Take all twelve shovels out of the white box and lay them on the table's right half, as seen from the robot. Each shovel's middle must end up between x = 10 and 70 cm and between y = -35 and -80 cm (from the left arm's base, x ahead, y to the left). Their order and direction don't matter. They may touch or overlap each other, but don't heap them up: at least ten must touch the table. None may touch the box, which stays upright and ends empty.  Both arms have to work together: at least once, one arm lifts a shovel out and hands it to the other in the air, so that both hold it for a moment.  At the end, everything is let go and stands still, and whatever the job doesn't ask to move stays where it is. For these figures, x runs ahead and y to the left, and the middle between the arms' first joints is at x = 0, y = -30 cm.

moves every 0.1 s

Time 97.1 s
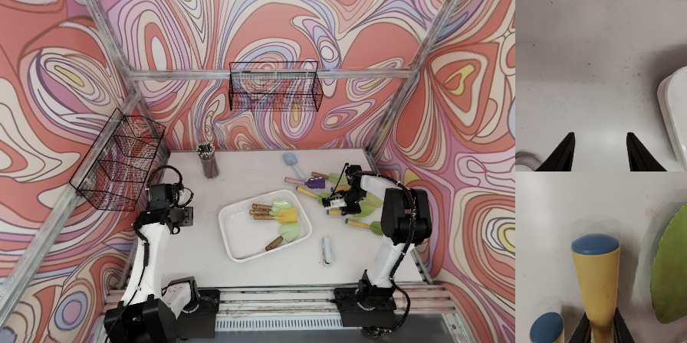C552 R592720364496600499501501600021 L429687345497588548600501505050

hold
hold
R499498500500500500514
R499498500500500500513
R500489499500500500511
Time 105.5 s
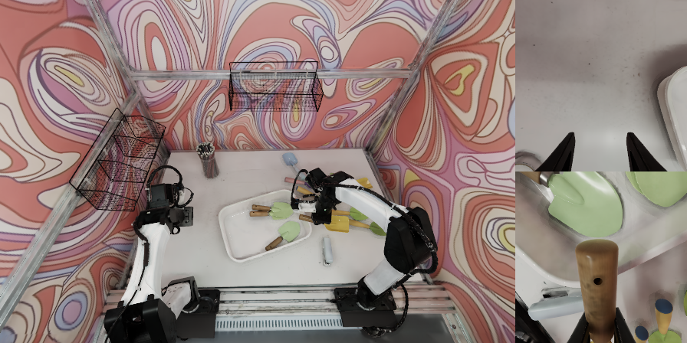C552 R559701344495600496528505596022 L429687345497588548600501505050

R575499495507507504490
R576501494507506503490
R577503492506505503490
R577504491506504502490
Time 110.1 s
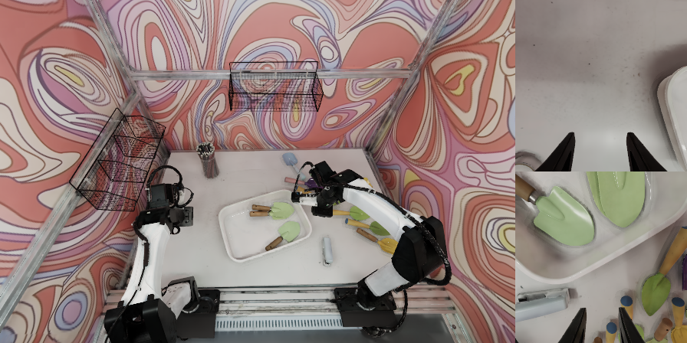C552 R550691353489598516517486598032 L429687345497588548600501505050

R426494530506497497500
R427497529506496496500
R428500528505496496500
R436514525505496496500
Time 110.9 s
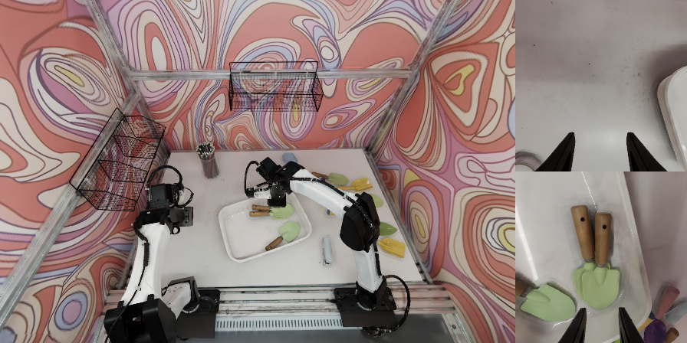C552 R513695365489597521502479598032 L429687345497588548600501505050

R492535509504499498500
R494528507503499499500
R494522506503499499500
R494518505
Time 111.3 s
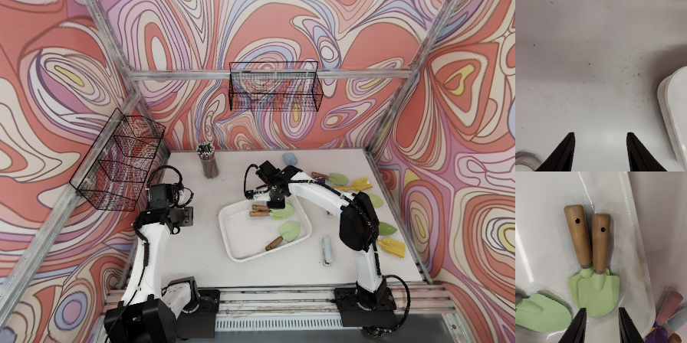C552 R512699366489597523502477597032 L429687345497588548600501505050

R495516505
R496516503
R497516503
R498515502
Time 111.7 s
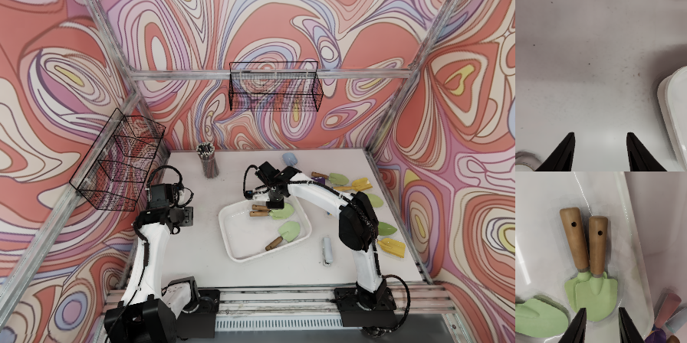C552 R512701367489596525502475597032 L429687345497588548600501505050

R498512501
R499505501
hold
hold
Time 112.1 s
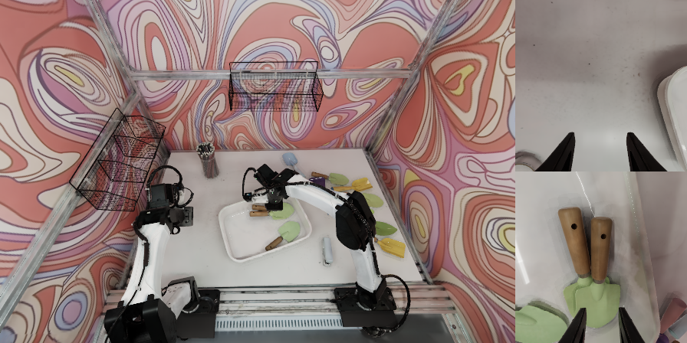C552 R511704367490596525501475597032 L429687345497588548600501505050

hold
hold
R501508501500501503500
R501517503499502505500
R501525504499503508500
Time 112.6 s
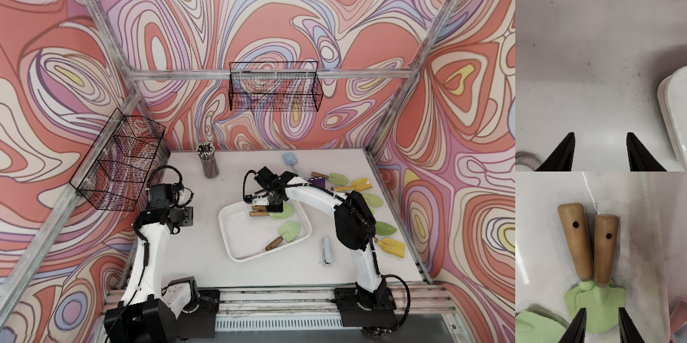C552 R512708366491597524501476597032 L429687345497588548600501505050

R497524508500503511500
R494521512501503511500
R491516515502503510500
R489512514502502508500
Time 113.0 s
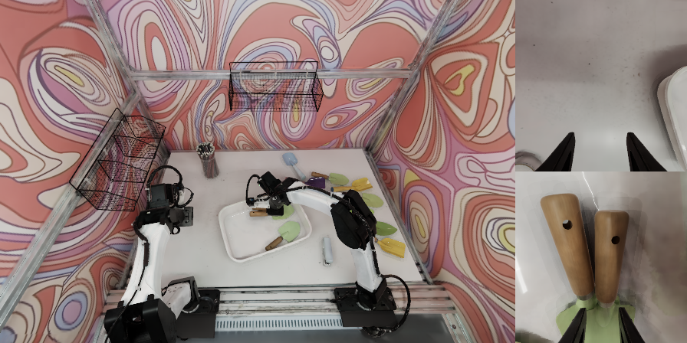C552 R511715368485596525504475597032 L429687345497588548600501505050

R491516510500502505500
R495516506499502504500
R497514504498502503500
R498512503498502502500
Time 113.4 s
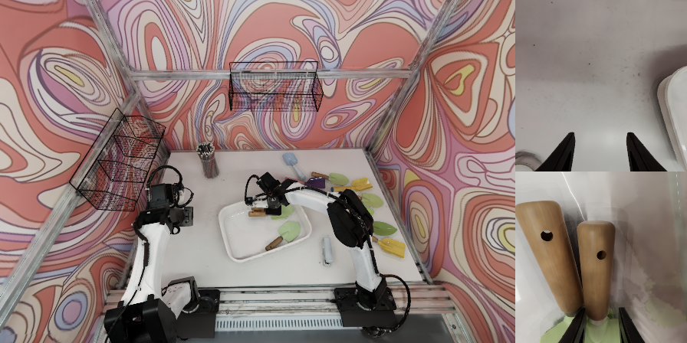C552 R509718370483595528504473596032 L429687345497588548600501505050

R500511500497501502500
R502508499496501501500
R502508498496501501500
R502508498496501501500
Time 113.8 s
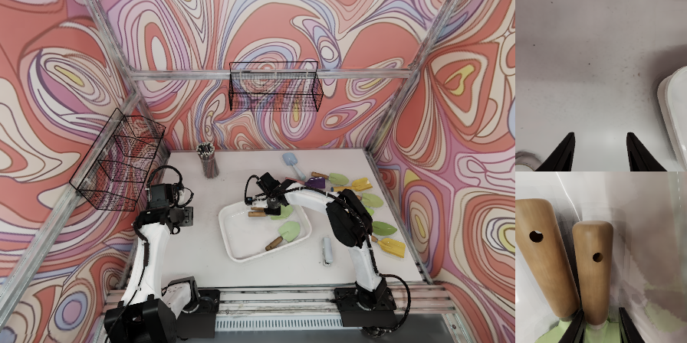C552 R509718371483594528505472596032 L429687345497588548600501505050

R502507498496501501500
R502507497496501501500
R502505496497501501500
R502503496
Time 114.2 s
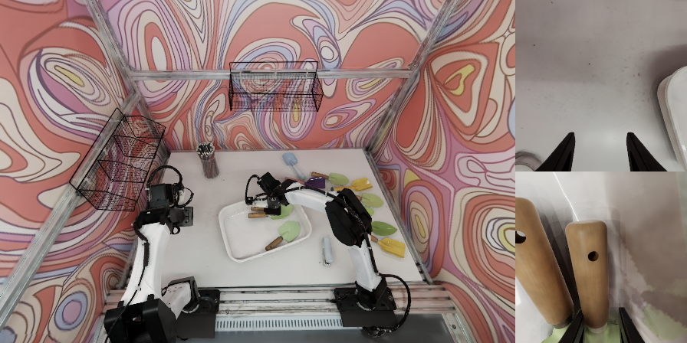C552 R509720371481595526505474596032 L429687345497588548600501505050

R502502497
R502502497
R502501498
R502500499
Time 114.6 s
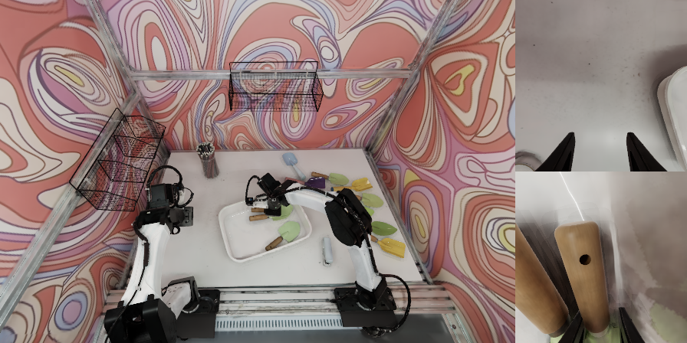C552 R509721370481595525506476597032 L429687345497588548600501505050

hold
R501499501
R501498501
R501498501
R501498501
R501498501
R501498501
R501498501
R501498501
R500498501500500499469
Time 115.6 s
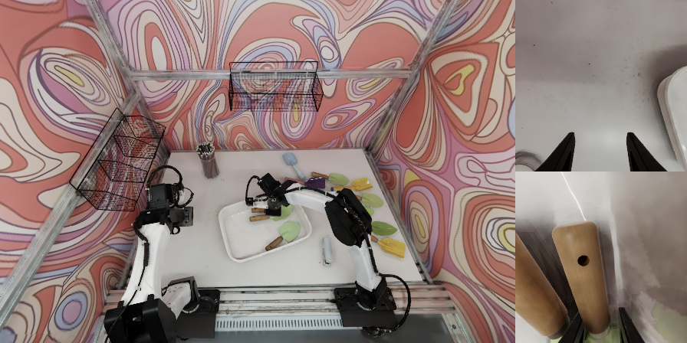C552 R509721370481595524506476597027 L429687345497588548600501505050

R500499501500500499469
R499498502501500500479
R498498502501500500479
R498498502501500501479
R497490501
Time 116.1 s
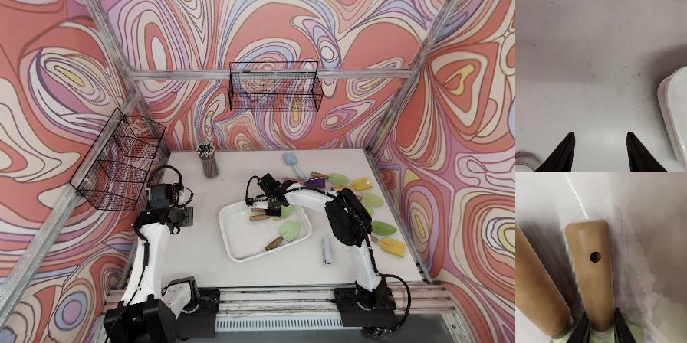C552 R510721369482595524506477597022 L429687345497588548600501505050

R497483499
R497468497
R498454496501501501490
R506440497499511502490
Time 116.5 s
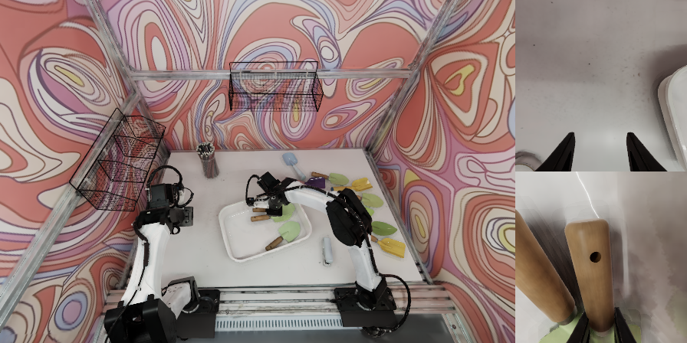C552 R511718368486597521507480598022 L429687345497588548600501505050

R513430497498520503490
R526434497495530504490
R538444496492537503490
R551461498489542502490
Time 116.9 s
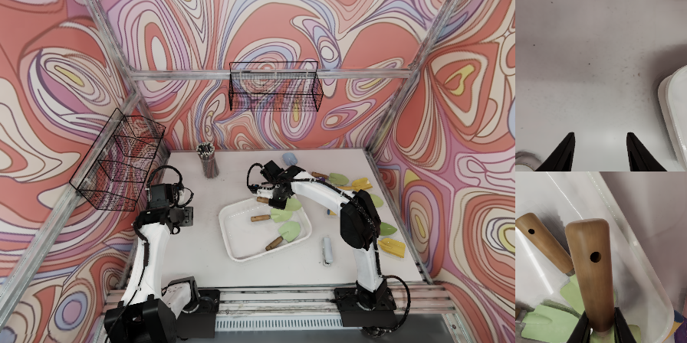C552 R518702368490598519532485593022 L429687345497588548600501505050

R556471500488544501490
R556477500489545501490
R553476499490544502490
R554479499491542503490
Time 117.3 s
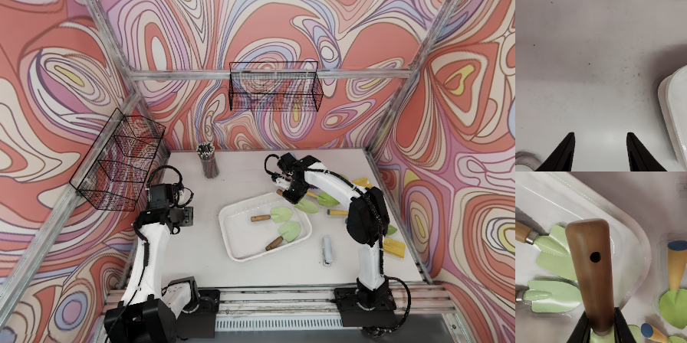C552 R538700369501600508570494571022 L429687345497588548600501505050

R558481500492540504490
R555499500496528504490
R551519498498517504490
R532535496500506504490
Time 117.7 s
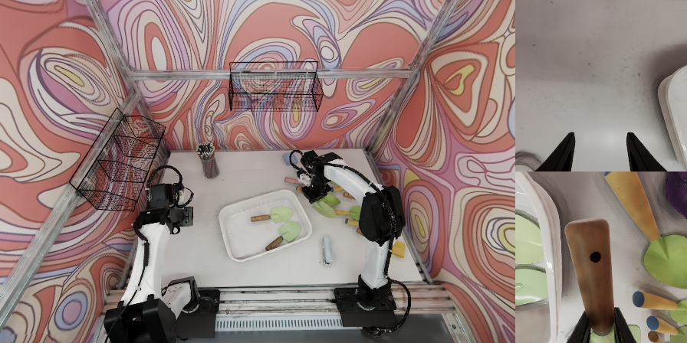C552 R559704367504600499588497547022 L429687345497588548600501505050

R513540504503501505490
R497534511507498506490
R491529514508497506490
R490523513507498506490
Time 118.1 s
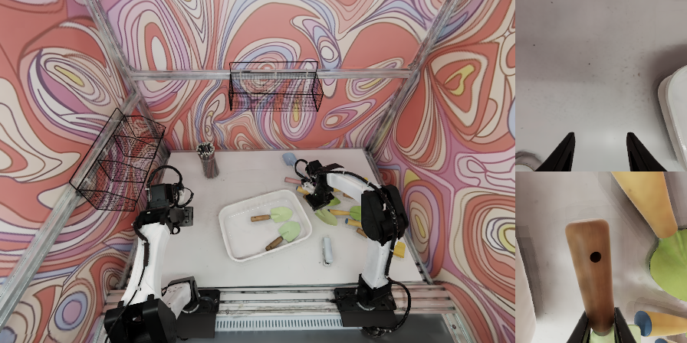C552 R562715367503600500589497545022 L429687345497588548600501505050

R491520510505498505490
R492514508503498504490
R493508506502498504490
R493504504502498504490
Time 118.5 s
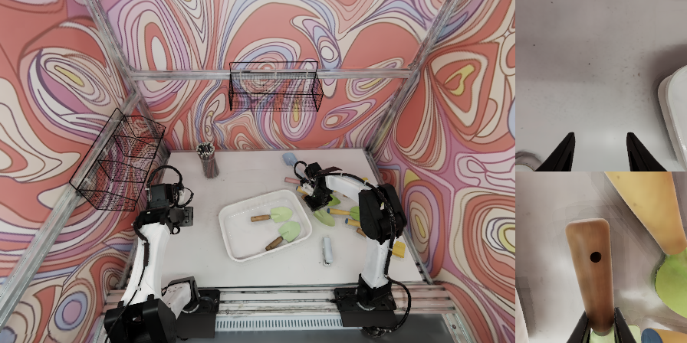C552 R562719368502600502589497545022 L429687345497588548600501505050

R494503503501498503490
R494503502501498503490
R495502501501498503490
R496502501501498503490
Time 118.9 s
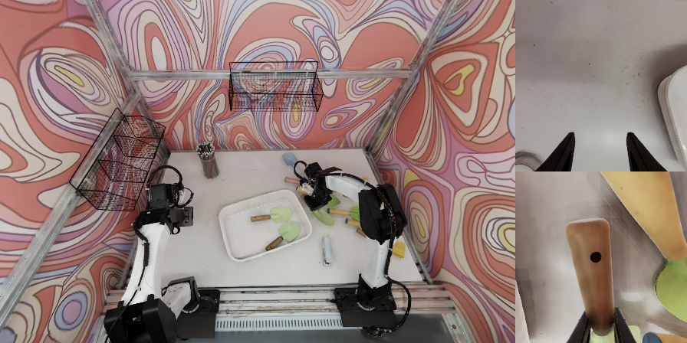C552 R561719369500600503589498546022 L429687345497588548600501505050

R497502500
R498500500
hold
hold
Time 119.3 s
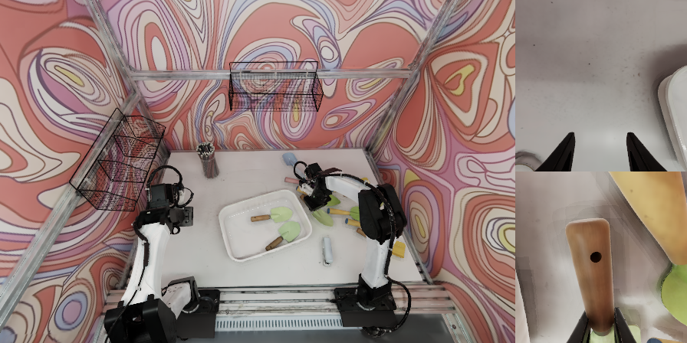C552 R560720369499600503588500547022 L429687345497588548600501505050

R500498500500500500514
R500498500500500499514
R500489499500500499512
R501480499
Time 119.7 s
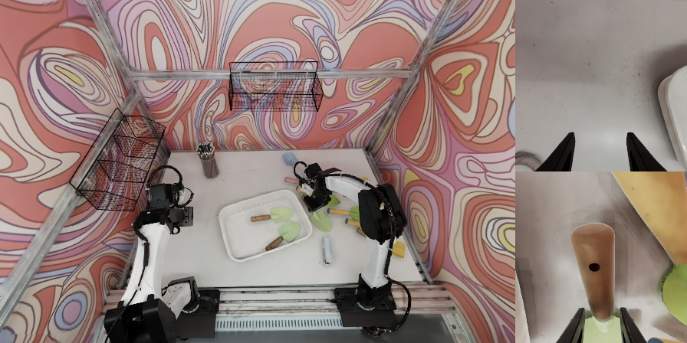C552 R560719368499600502588500547034 L429687345497588548600501505050

R501461499500494500500
R500442500502487501500
R489428498503475503500
R479423492503465504500
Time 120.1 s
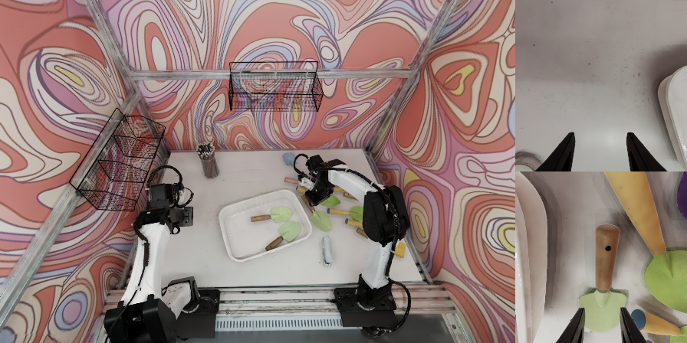C552 R559706370497600504581500559034 L429687345497588548600501505050

R461440486501458503500
R445460479499453502500
R435484476497452502500
R433502479497453501500
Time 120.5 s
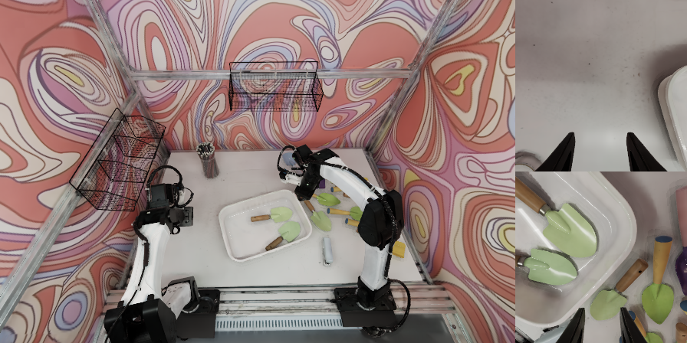C552 R540692367491599506546499589034 L429687345497588548600501505050

R435515484497454501500
R435517487498455501500
R439514490499457502500
R443512491500460503500
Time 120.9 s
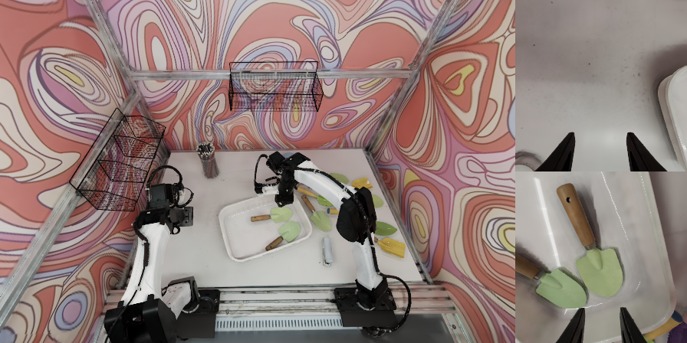C552 R518698364488599500503500600034 L429687345497588548600501505050

R454512490499466502500
R463513490499471502500
R474512491498479501500
R481511492498484500500
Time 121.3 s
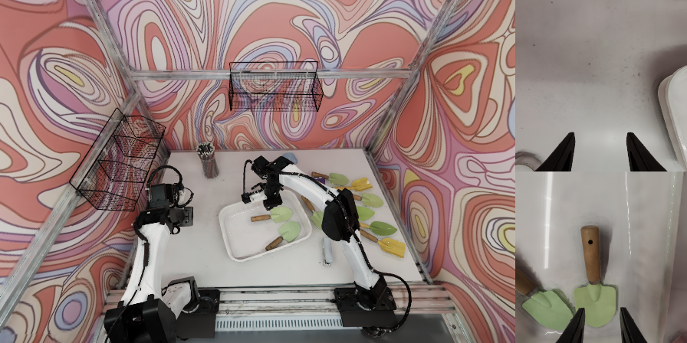C552 R506702363487599498475499597034 L429687345497588548600501505050

R489506494498490500500
R494503495498494500500
R497501494498497500500
R497501495
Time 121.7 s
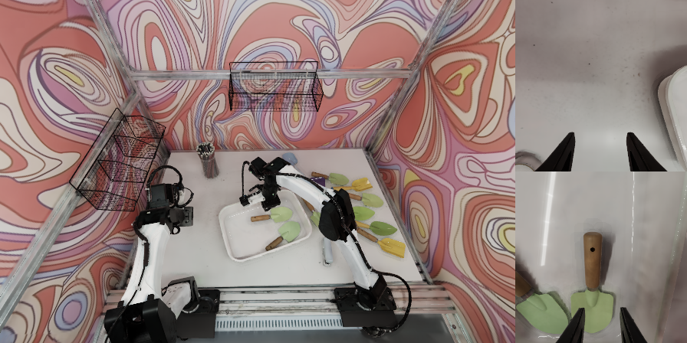C552 R505703362487599497470499595034 L429687345497588548600501505050

R497501495
R498501496
R498501497
R499501498
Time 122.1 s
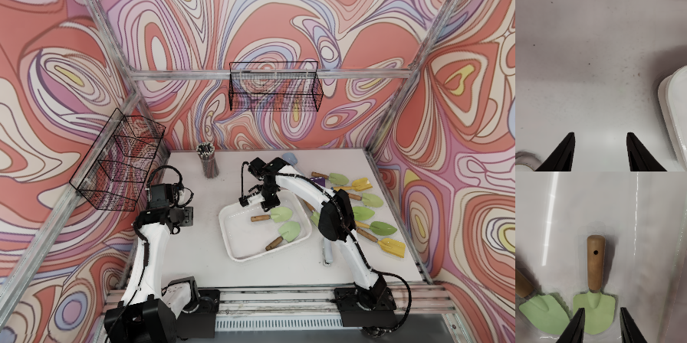C552 R504703362486599495469500595034 L429687345497588548600501505050

hold
hold
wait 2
R501510497501502498500
R502520494501504497500
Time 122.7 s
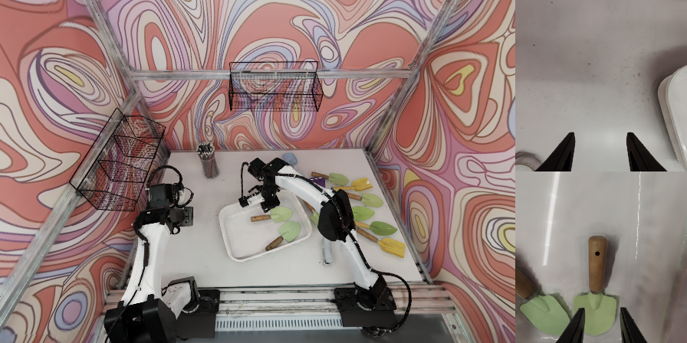C552 R504705361487599494468502595034 L429687345497588548600501505050

R503534493502506496500
R502537495504508496500
R498528503507508499500
R494520510508506501500
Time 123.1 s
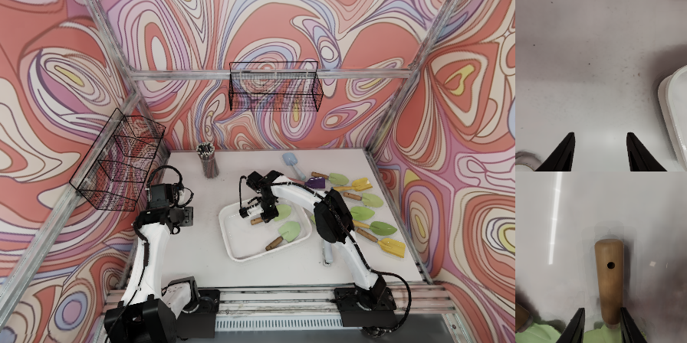C552 R505718356492599492472506596034 L429687345497588548600501505050

R496514509507504501500
R499514507505503500500
R501510506504503500500
R502507505503503499500
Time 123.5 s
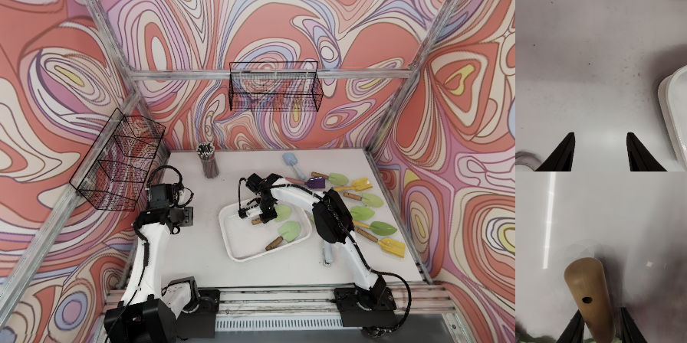C552 R504720357490599495474502596034 L429687345497588548600501505050

R503505505503502499500
R503504504503502499500
R504504504502502498500
R504504503502502498500
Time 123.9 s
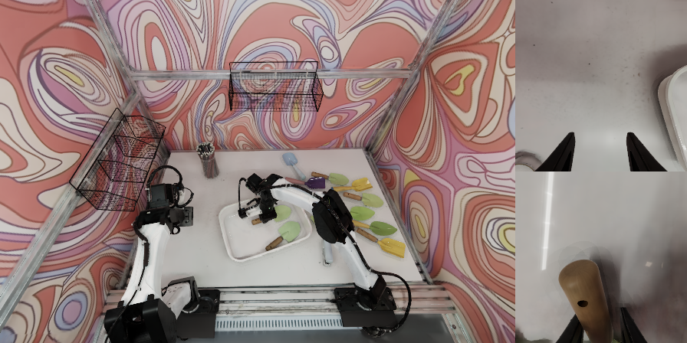C552 R503721358490599496474502597034 L429687345497588548600501505050

R504503503502502498500
R503503502
R502501501
hold
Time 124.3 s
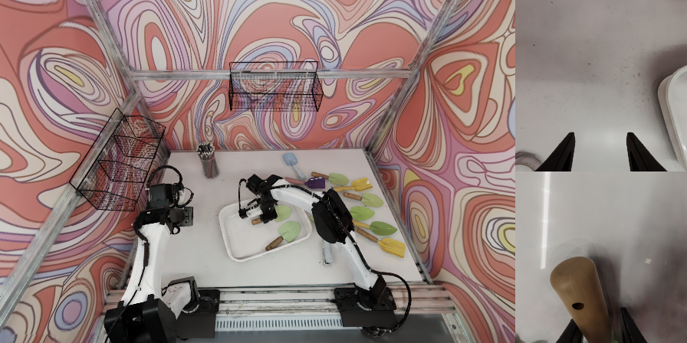C552 R504722358492600497476501597034 L429687345497588548600501505050

hold
hold
hold
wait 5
R500498500500500501466
